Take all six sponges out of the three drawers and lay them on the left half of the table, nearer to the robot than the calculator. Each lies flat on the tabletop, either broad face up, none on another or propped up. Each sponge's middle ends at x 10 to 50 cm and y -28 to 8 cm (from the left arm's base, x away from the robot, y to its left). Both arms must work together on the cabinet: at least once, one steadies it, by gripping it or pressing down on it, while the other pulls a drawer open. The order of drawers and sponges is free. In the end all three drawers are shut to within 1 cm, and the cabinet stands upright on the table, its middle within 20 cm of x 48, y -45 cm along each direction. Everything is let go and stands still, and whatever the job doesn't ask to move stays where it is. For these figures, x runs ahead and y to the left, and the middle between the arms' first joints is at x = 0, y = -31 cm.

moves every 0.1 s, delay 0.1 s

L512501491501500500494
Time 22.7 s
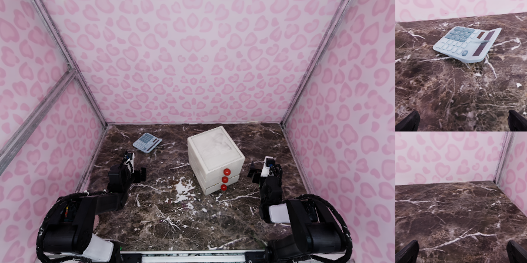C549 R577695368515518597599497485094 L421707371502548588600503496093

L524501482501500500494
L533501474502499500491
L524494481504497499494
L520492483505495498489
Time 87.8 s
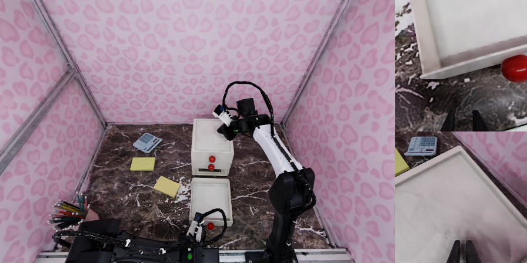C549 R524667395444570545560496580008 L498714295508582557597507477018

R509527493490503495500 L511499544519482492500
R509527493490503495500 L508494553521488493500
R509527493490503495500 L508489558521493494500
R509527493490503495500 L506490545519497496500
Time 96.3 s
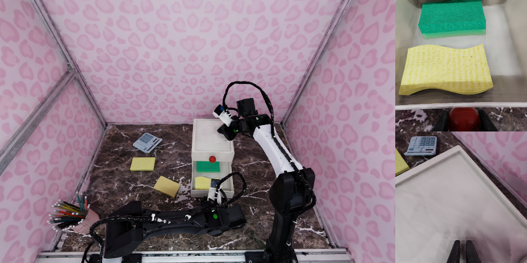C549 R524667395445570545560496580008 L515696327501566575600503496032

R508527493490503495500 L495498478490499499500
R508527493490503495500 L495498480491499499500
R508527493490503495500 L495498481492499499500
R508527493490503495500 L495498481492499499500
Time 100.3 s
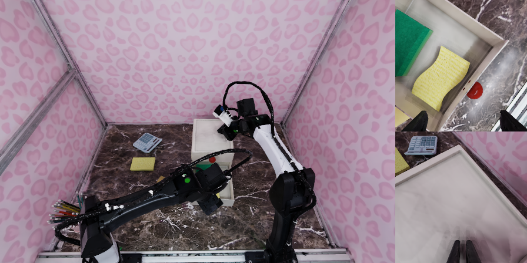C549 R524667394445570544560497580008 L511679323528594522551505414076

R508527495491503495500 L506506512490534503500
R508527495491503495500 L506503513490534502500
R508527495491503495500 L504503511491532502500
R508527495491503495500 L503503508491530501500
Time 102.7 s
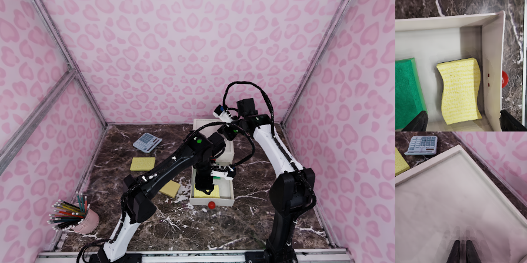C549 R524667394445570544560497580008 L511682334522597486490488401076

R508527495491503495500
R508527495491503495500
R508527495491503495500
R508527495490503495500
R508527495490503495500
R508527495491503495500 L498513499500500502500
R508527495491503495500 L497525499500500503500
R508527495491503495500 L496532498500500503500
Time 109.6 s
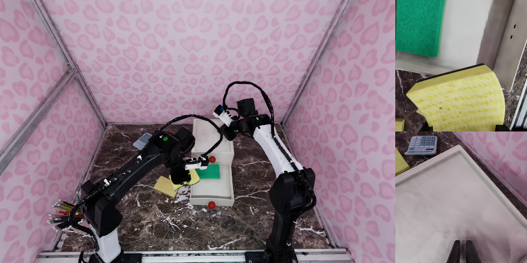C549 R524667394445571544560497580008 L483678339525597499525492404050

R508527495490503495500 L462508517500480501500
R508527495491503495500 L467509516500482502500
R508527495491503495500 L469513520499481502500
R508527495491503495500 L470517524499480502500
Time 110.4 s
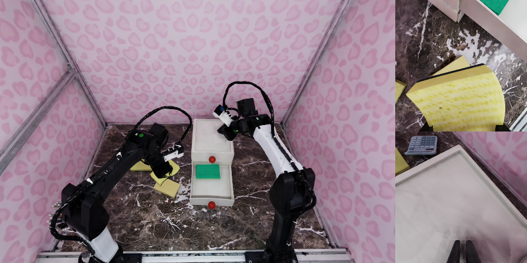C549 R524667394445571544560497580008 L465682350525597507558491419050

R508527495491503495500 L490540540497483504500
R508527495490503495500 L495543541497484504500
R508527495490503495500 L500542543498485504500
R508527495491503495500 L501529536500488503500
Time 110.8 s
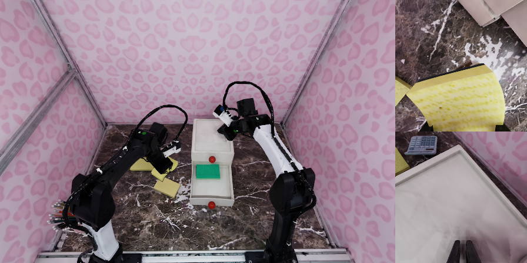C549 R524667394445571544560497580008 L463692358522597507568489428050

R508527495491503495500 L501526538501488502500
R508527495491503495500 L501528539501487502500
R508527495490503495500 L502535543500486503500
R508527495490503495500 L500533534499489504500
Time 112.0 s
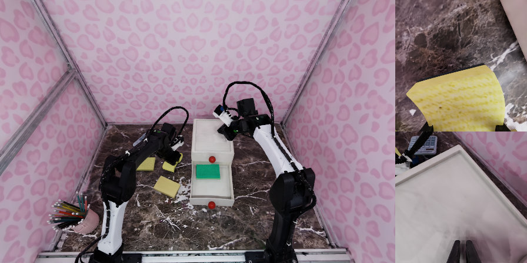C549 R524667394445571544560497580008 L467714381521597513583490445049

R508527495491503495500 L493529503498497504500
R508527495491503495500 L493524502498497504531
R508527495491503495500 L493522502498498504531
R508527495491503495500 L493522501497498504519
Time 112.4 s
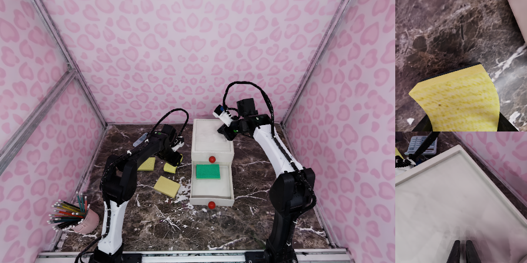C549 R524667394445571544560497580008 L468717382521597514583490445070

R508527495491503495500 L492522500497498504500
R508527495490503495500 L493520499497498504500
R508527495491503495500 L495513499498498503500
R508527495491503495500 L497489500
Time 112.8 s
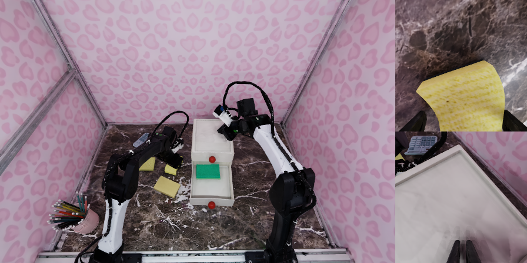C549 R524667394445571544560497580008 L466722381517598511584491447079

R508527495491503495500 L499469501
R508527495490503495500 L500453501
R508527495490503495500 L501442501
R508527495491503495500 L500454498
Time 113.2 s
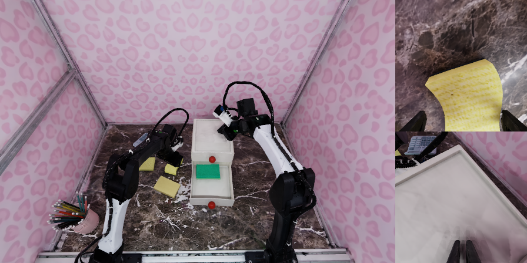C549 R524667394445571544560497580008 L466715383516598512585492448079

R508527495491503495500 L498469494
R508527495491503495500 L498480492
R508527495490503495500 L499481495
R508527495490503495500 L500481498
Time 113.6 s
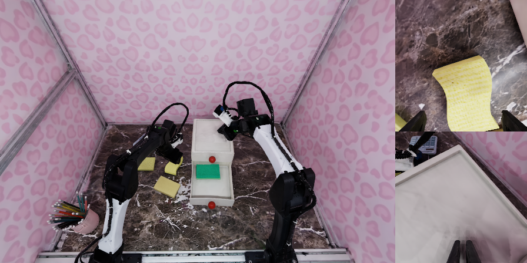C549 R524667394445571544560497580008 L466712382516598510585492448079

R508527495491503495500 L501480499
R508527495491503495500 L501481501503501498500
R508527495490503495500 L502482502504501498500
R508527495491503495500 L502487502503501498500
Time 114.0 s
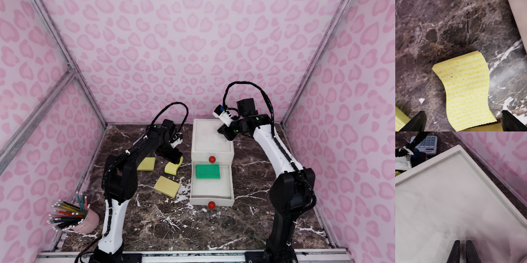C549 R524667394445571544560497580008 L465708381516598511585492448079

R508527495491503495500 L501495501
R508527495490503495500 L501502500
R508527495490503495500 L501505499
R508527495491503495500 L501505499
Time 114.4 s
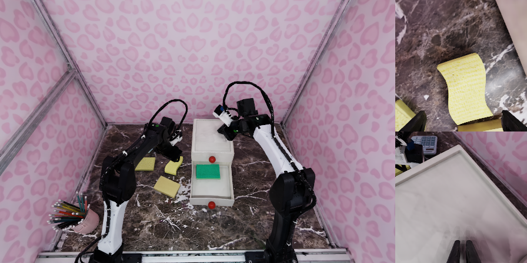C549 R524667394445571544560497580008 L465706382517598513585492448079

R508527495491503495500 L501505499
R508527495491503495500 L501505499
R508527495490503495500 L501505499
R508527495491503495500 L500505499
R508527495491503495500 L500505500
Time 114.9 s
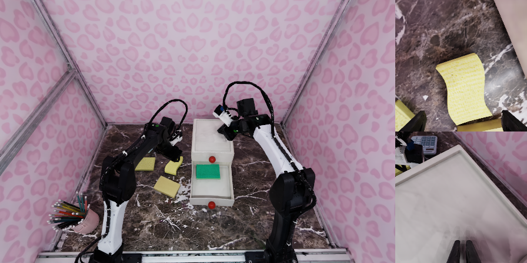C549 R524667394445571544560497580008 L466706382517598512585492447079

R508527495491503495500 L500505500
R508527495490503495500 L500505500
R508527495491503495500 L500504500
R508527495491503495500 L500504500
R508527495491503495500 L500504500
R508527495491503495500 L500504500
R508527495491503495500 L500504500
R508527495490503495500 L500503500
R508527495491503495500
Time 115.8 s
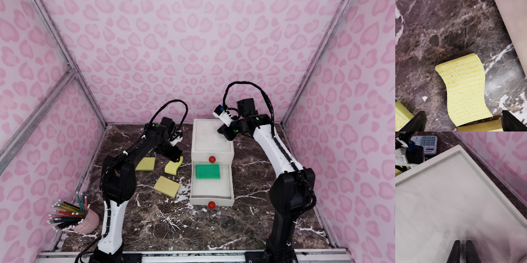C549 R524667394445571544560497580008 L466706382517598512584491447079

R508527495491503495500
R508527495491503495500 L496485482503505501494
R508527495490503495500 L491470463507510502494
R508527495491503495500 L488453447511515502489
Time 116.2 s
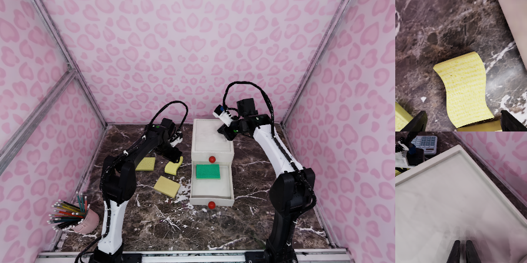C549 R524667394445571544560497580008 L464709376516598508583491445074

R508527495491503495500 L489431450517518500489
R508527495490503495500 L493425455521520499489
R508527495490503495500 L492434453519520501489
R508527495491503495500 L497447449516521503489
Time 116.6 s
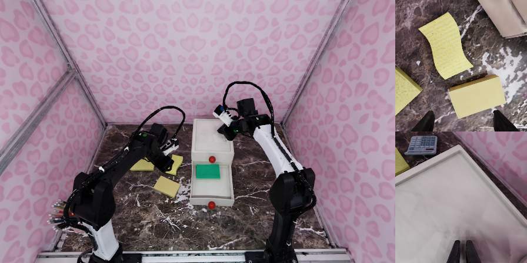C549 R524667394445571544560497580008 L461689359520596520572499431058

R508527495491503495500 L504453447515522504489
R508527495491503495500 L518464459513520504489
R508527495490503495500 L528475471512517504489
R508527495491503495500 L534484481510514504489
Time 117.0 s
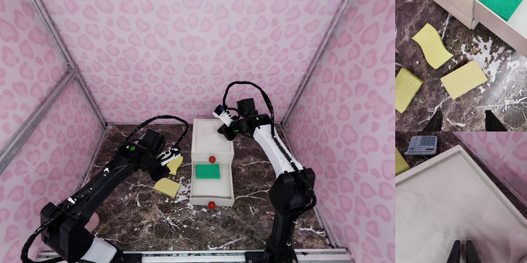C549 R524667394445571544560497580008 L467677345524593528555511417041

R508527495491503495500 L523490490508508504490
R508527495491503495500 L525490499508506502494
R508527495490503495500 L531490505509505501500
R508527495491503495500 L541490508510506500500
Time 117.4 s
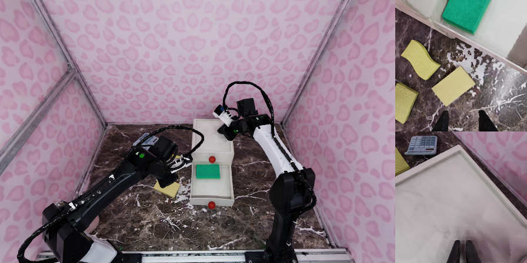C549 R524667394445571544560497580008 L475677342523593528545516412032

R508527495490503495500 L536490507509505499500
R508527495491503495500 L535489508510503498500
R508527495491503495500 L537487509510503498500
R508527495491503495500 L544487509511504498500
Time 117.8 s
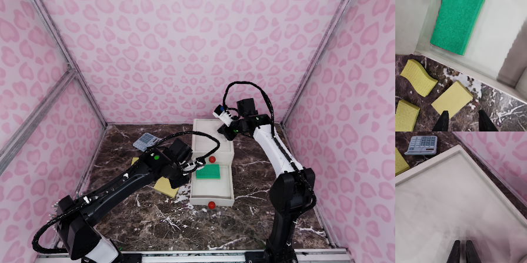C549 R524667394445571544560497580008 L487678342524592531536521409032

R508527495491503495500 L538488507509503498500
R508527495490503495500 L536489507509503498500
R508527495490503495500 L537489509509503498500
R508527495491503495500 L545489509510504497500
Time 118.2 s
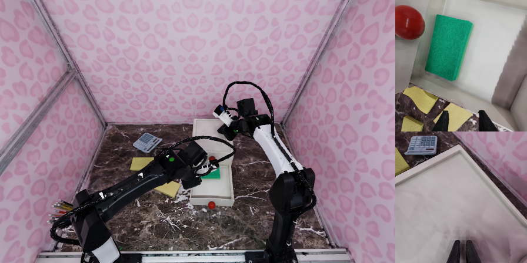C549 R524667394445571544560497580008 L499679343526591533529525408032

R508527495490503495500 L536490507508503497500
R508527495490503495500 L525502512507502497500
R508527495491503495500 L516512520507500497500
R508527495491503495500 L512513520506500497500
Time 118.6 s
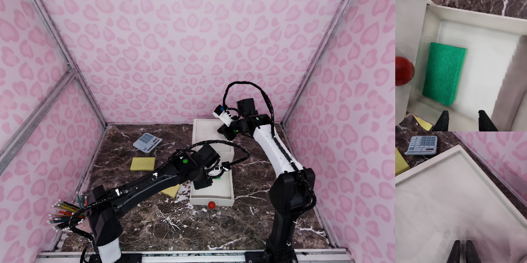C549 R524667394445571544560497580008 L509681343528590534525528407032

R508527495490503495500 L508523522505499499500
R508527495490503495500 L504524521504499499500
R508527495491503495500 L504520519504499498500
R508526495491503495500 L503517515504500498500
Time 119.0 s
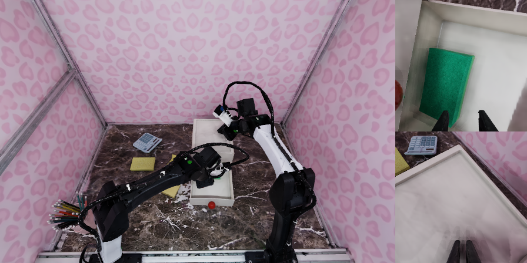C549 R524667394445571544560497580008 L510690348528589535525529408032

R508527495491503495500 L505513512505500497500
R508527495491503495500 L505511509504500497500
R508527495490503495500 L505507507504500498500
R508527495490503495500 L504505507503500498500
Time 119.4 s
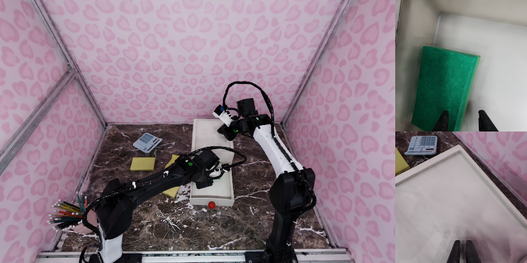C549 R524667394445571544560497580008 L510696351528589536525530408032

R508527495491503495500 L503504506503499498500
R508527495491503495500 L502505506503499498500
R508527495491503495500 L502507505502499499500
R508527495490503495500 L502507505
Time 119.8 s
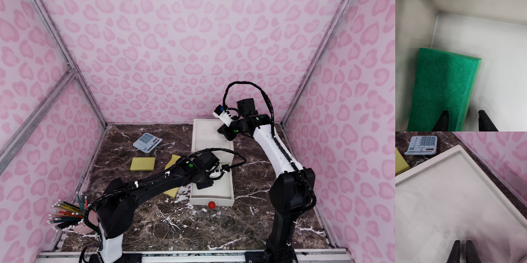C549 R524667394445571544560497580008 L510698351529588537525531408032

R508527495490503495500 L502507505
R508527495491503495500 L501504505
R508527495490503495500 L500502504
R508527495491503495500 L500502503
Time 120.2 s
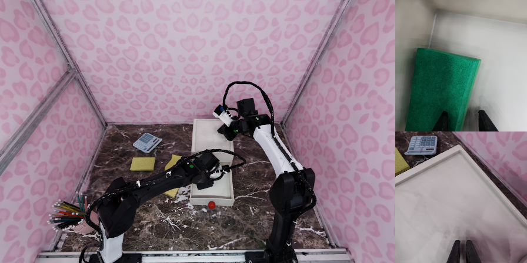C549 R524667394445571544560497580008 L511700352529588538525531408032

R508527495491503495500 L500502502
R508527495491503495500 L500502502
R508527495490503495500 L499502502
R508527495490503495500 L499502502
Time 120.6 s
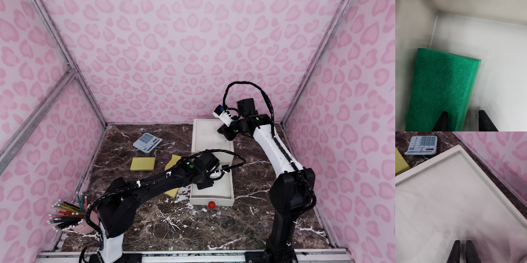C549 R524667394445571544560497580008 L511700352530588538525531408032

R508527495490503495500 L499502501
R508527495491503495500
R508527495491503495500 L499502500
R508527495490503495500 L499501499
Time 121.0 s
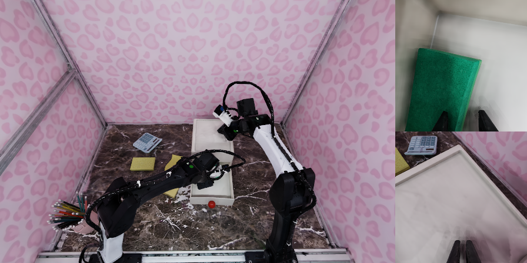C549 R524667394445571544560497580008 L511700353530587539526532409032

R508527495490503495500 L499501499
R508527495491503495500 L499501499
R508527495490503495500 L499501499
R508527495491503495500 L499501499
R508527495491503495500 L499501499
R508527495490503495500 L499501499
R508527495490503495500 L499501499
R508527495491503495500
R508527495491503495500
R508527495491503495500 L499501499
R508527495490503495500
R508527495491503495500
R508527495491503495500
R508527495490503495500
R508527495491503495500 L499502494
R508527495491503495500 L499502489499501500500
R508527495491503495500 L499502482497503500500
R508527495490503495500 L498501476495504499500
R508527495490503495500 L499501470492506499500
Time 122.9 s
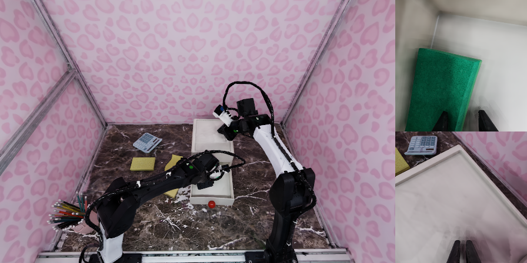C549 R524667394445571544560497580008 L511700352530587540526533409032

R508527495491503495500 L499500465490508499500
R508527495491503495500 L500500462489509499500
R508527495490503495500 L500500457488510499500
R508527495490503495500 L501500455487511498500
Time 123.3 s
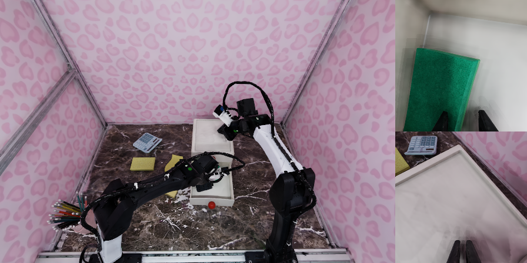C549 R524667394445571544560497580008 L511700349532588536523530407032

R508527495491503495500 L501500454486511498500
R508527495491503495500 L501498460488509498500
R508527495490503495500 L500496465489508499500
R508527495491503495500 L500495470491506499500
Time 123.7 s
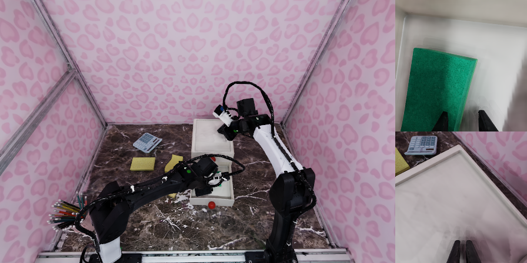C549 R524667394445571544560497580008 L511699342535589529518524405032

R508527495491503495500 L500493474493505499500
R508527495490503495500 L500486475494505499500
R508527495491503495500 L500479477495504499500
R508527495491503495500 L501469478495504498500
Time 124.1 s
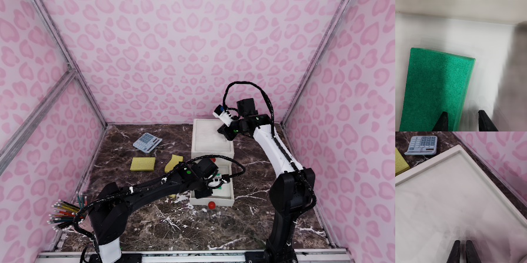C549 R524667394445571544560497580008 L511699338533591524515520403032

R508527495490503495500 L502459482497503497500
R508527495490503495500 L504461495497504495516
R508527495491503495500 L505466504496505493517
R508527495491503495500 L507473507498504492510
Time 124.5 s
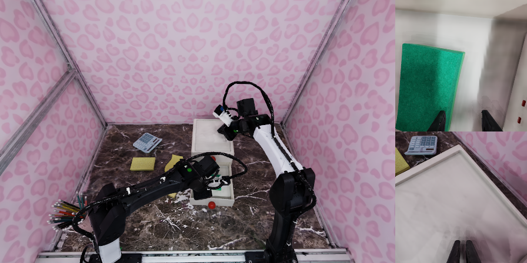C549 R524667394445571544560497580008 L510694335532593518512515402047

R508527495491503495500 L506482510497505493517
R508527495491503495500 L507488510497506494517
R508527495491503495500 L509487512497506494509
R508527495491503495500 L509485510499505493500
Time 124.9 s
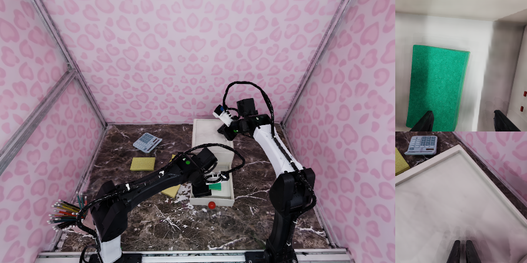C549 R524667394445571544560497580008 L509693337532594512510509401064

R508527495491503495500 L510483508500505493517
R508527495491503495500 L510483507500505493517
R508527495491503495500 L511484510500505493510
R508527495491503495500 L510485512500505493500
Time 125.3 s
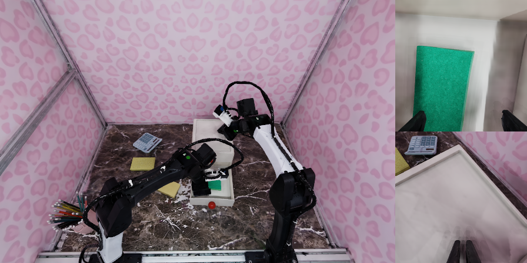C549 R524667394445571544560497580008 L509693340533594508508506400080

R508527495491503495500 L509485511500504493500
R508527495491503495500 L509485507501504493500
R508527495491503495500 L509484504502503493500
R508527495491503495500 L510483503502503493500
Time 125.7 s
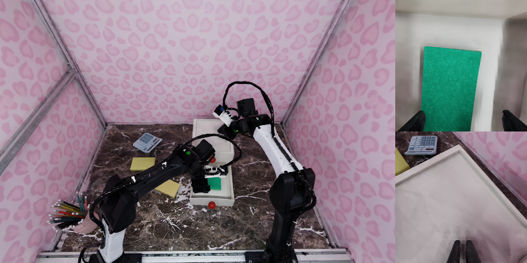C549 R524667394445571544560497580008 L508694342534594505505503400081

R508527495491503495500 L510483503503502493500
R508527495491503495500 L510483504503502493500
R508527495491503495500 L510484504503502493500
R508527495491503495500 L510484504503501493500
